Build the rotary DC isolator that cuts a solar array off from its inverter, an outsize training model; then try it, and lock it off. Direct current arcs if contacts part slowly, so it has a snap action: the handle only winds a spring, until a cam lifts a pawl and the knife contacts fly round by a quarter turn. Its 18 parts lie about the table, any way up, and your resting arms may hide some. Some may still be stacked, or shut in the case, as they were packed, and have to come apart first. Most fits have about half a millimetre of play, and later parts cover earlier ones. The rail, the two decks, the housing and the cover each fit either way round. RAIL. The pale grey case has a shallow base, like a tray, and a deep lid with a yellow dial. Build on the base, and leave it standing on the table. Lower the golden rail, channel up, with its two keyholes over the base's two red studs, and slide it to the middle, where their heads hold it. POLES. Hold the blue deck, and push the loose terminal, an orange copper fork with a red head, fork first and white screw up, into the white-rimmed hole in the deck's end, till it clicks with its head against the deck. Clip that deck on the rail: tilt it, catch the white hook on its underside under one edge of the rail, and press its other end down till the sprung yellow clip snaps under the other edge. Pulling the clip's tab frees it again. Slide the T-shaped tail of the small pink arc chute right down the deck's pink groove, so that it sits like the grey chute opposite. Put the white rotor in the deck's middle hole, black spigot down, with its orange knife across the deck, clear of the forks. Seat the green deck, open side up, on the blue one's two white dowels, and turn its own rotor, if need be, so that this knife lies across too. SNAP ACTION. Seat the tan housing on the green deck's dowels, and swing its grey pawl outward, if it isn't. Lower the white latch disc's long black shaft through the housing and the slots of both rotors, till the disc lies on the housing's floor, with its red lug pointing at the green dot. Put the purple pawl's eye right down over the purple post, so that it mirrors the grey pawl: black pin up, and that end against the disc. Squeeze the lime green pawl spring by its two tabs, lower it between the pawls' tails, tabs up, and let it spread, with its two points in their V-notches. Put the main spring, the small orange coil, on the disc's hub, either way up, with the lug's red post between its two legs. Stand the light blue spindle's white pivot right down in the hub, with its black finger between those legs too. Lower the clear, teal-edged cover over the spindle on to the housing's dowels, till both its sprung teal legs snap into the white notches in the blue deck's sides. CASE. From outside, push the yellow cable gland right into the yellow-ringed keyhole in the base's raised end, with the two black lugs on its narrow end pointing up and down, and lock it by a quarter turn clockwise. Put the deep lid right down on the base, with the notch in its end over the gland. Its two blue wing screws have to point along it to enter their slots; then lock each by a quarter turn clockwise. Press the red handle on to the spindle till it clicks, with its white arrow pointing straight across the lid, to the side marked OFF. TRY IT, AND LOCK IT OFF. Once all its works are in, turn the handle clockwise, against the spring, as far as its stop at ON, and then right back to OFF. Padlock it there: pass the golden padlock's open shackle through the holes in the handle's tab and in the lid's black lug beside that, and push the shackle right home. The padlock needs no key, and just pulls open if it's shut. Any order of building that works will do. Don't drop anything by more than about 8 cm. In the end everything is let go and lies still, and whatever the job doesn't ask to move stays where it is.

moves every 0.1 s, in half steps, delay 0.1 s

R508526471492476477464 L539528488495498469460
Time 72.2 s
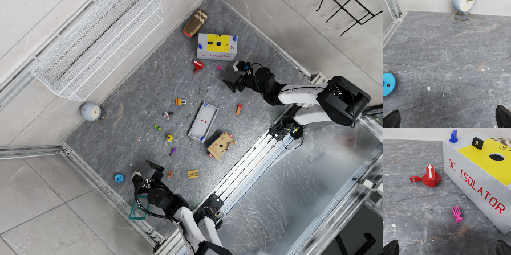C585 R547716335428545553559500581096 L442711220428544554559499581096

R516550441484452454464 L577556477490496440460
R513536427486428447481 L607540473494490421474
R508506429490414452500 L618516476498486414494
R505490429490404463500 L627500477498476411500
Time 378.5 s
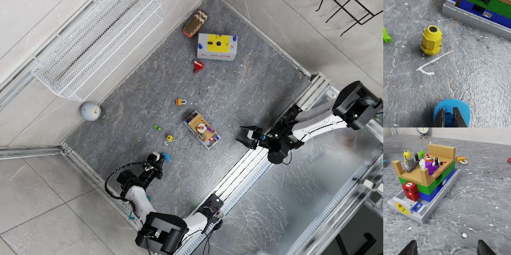C585 R556715262411532533534500594060 L467725233550555567586478453010

L504500502
hold
hold
hold
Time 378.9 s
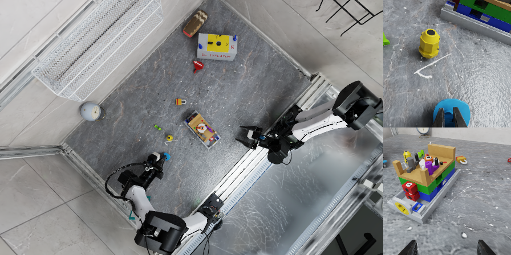C585 R556715262411532533534500594060 L467725234551552568585478453010

hold
L501500499499500499518
L501500499499500499518
L501502499499500499515
hold
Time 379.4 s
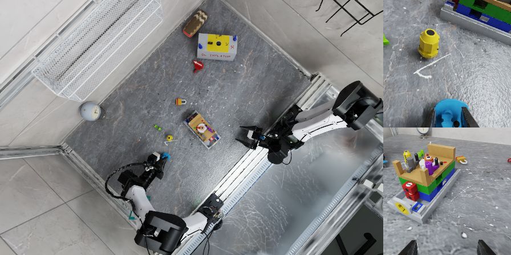C585 R556715262411532533534500594060 L468725234552552568585477453026

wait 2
L502488487497500497500
L502476476496500493500
L490458469496500496500
L471442464497498500500
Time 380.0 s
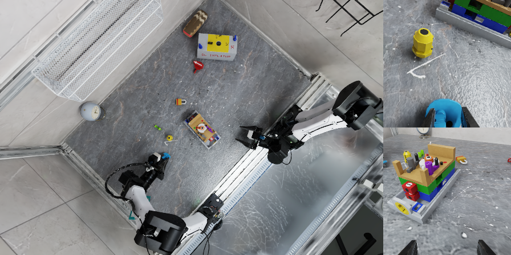C585 R556715262411532533534500594060 L469724232554551567584473453027

L464444468490494498500
L471450470483492494500
L491464479462484481500
L500472483447476467500
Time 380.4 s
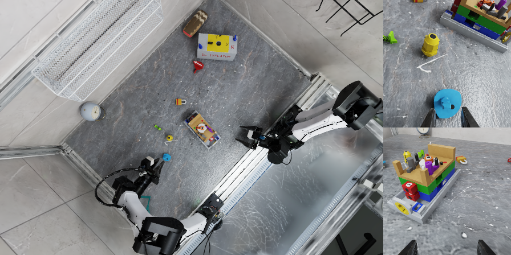C585 R556715262411532533534500594060 L464717229553550568585469457027

L502474487425462456500
L496470493412452448500
L496468496405442449500
L497470494402436452500
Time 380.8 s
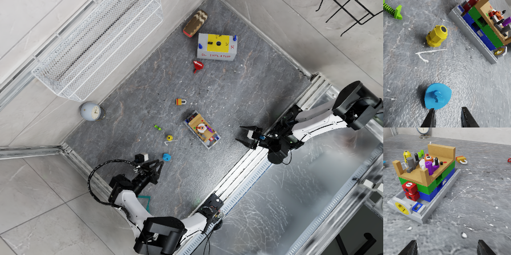C585 R556715262411532533534500594060 L464715229556558560578440485027

L497472489399426455500
L495472489396418458500
L493474490394408460500
L492476491392402465500
